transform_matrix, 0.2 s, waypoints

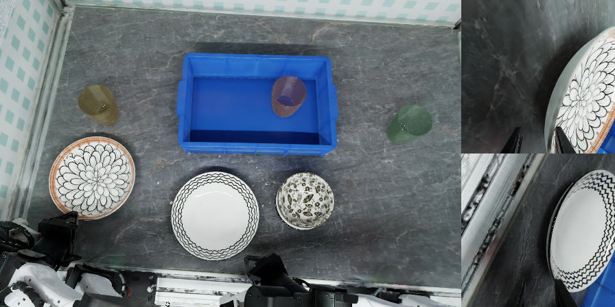R 65 -3 74, 36 45 -82, 71 44 55, 27. L 134 410 34, 62 2 -78, 77 -16 61, 27. Camera 74 53 846, 29 1 -96, 7 -100 1
right matrix: -0.607 0.711 0.356 0.065 0.777 0.438 0.452 -0.003 0.166 0.551 -0.818 0.074; gripper: 0.027
left matrix: 0.117 0.773 0.623 0.134 0.987 -0.162 0.016 0.410 0.114 0.613 -0.782 0.034; gripper: 0.027

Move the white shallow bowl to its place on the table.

right matrix: -0.623 0.698 0.354 0.073 0.756 0.421 0.502 0.019 0.201 0.580 -0.789 0.066; gripper: 0.028
left matrix: 0.154 0.766 0.624 0.129 0.979 -0.203 0.007 0.408 0.132 0.610 -0.781 0.052; gripper: 0.028
